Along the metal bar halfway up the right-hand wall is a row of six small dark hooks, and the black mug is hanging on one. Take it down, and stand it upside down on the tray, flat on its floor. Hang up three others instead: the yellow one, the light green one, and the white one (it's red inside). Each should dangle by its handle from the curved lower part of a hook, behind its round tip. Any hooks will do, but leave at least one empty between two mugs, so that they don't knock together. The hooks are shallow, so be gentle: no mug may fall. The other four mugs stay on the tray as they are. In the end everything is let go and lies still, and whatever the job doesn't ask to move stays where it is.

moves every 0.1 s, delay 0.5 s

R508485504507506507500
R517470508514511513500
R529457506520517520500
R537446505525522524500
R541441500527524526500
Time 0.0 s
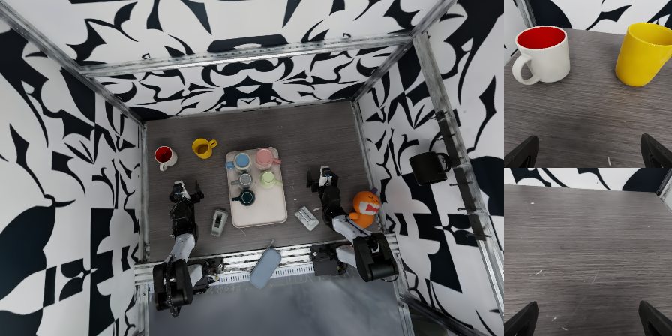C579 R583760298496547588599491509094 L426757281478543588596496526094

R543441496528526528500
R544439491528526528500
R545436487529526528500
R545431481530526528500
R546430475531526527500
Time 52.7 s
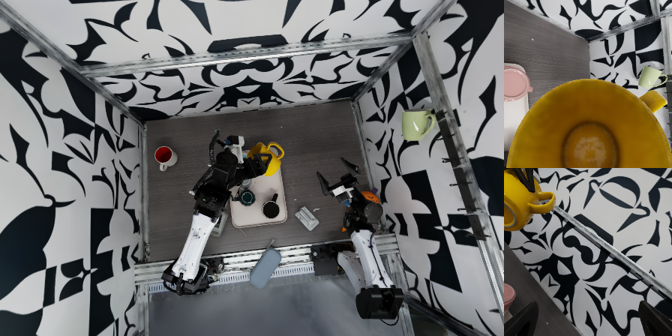C579 R565689288433480572569446549093 L513683294569549553557418502082

R465484498485492512500 L505461495511504493490
R472490513489498507500 L504464496510504493490
R476496521491500504500 L503474497508503495490
R488499518493503503500 L502483497506501497490
R498499512495503502500 L500488498504500498490
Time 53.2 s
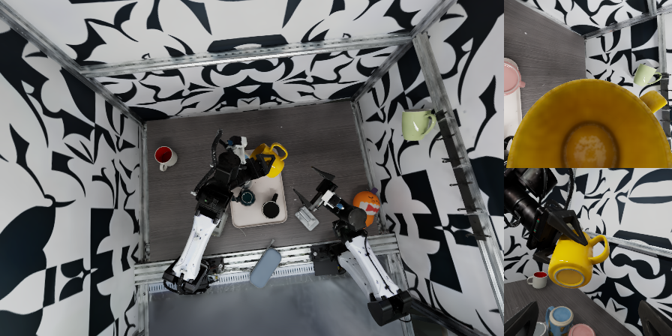C579 R541682275419478555558483580093 L514682294571549551556417503082

R504498506497503502500 L499490498503500499490
R505497504498503502500 L498492497
R505497504498503502500 L498493497
R504497504498502502500 L498494497
R504497503 L498495497
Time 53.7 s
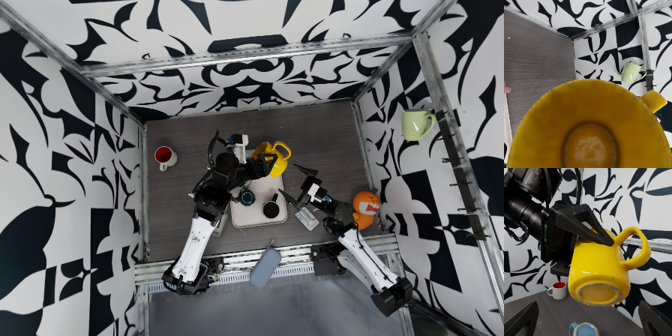C579 R531680278417479552554492584093 L516676293574542552552415496082

R503497502 L498497498
R502498501
hold
L500502501
L500503501
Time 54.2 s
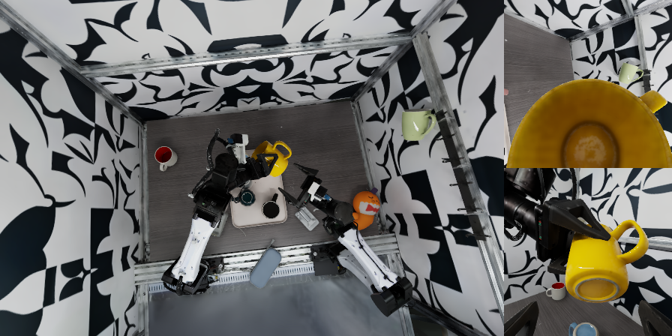C579 R531679279418479553556494583093 L516674293575541552551414494082

L500503501
L500505501
L500505501
L500505501
L500505501
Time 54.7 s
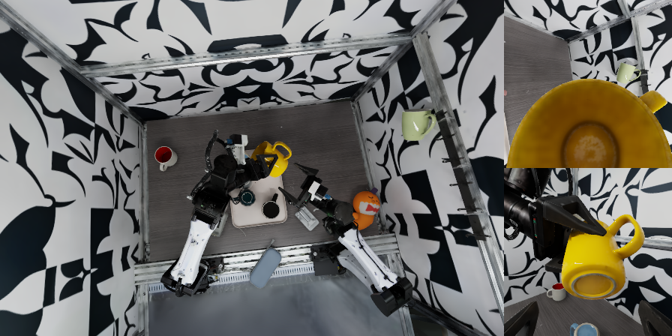C579 R531679279418479554556495583093 L516673292575540553551414493082

L500505501
L500504501
L500504501
L500504501
L500503501
L500503502
R493496508500501500500 L500503501
R486492515500502501500 L501503501
R479492521 L501503501
R476500521 L500502501
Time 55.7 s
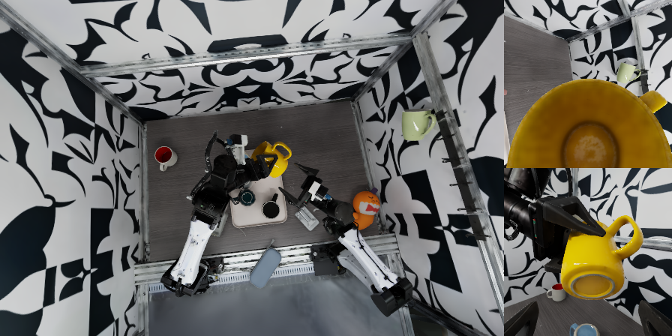C579 R531679279418479554556495583093 L515673292575540553551414493082

R481505514 L500503502
R484503511 L500503502
R486500510 L500503501
R485500510 L500502501
R487503508 L500502501
R488505507 L501502501
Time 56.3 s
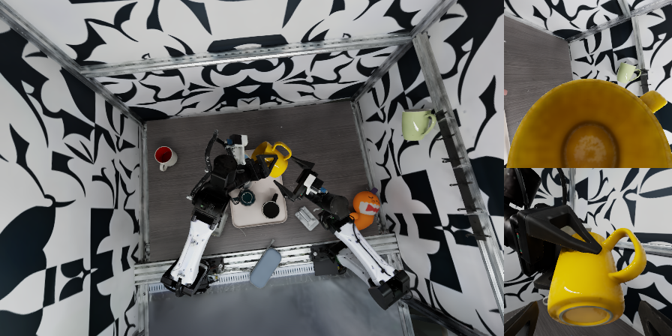C579 R526675284420478555557496582093 L515673292575540553551414493082

R488504506 L501502501
R487504507 L500502501
R487506507499499499500 L500502501
R487507507 L500502501
R490508505 L500502501
